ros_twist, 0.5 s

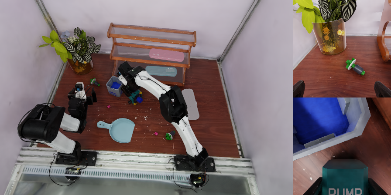R 395 62 58, 24 17 -96, 73 -69 6, 58. L 353 320 111, 97 19 -16, 17 -98 -10, 96. Camera -135 -40 883, 51 0 -86, 4 -100 2

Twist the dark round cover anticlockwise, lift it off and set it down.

right_twist: {linear: {x: -0.003, y: 0.001, z: -0.004}, angular: {x: 0.00, y: 0.00, z: 0.00}}
right_gripper: {position: 0.088}
left_twist: {linear: {x: 0.000, y: 0.000, z: 0.000}, angular: {x: 0.00, y: 0.00, z: 0.00}}
left_gripper: {position: 0.096}
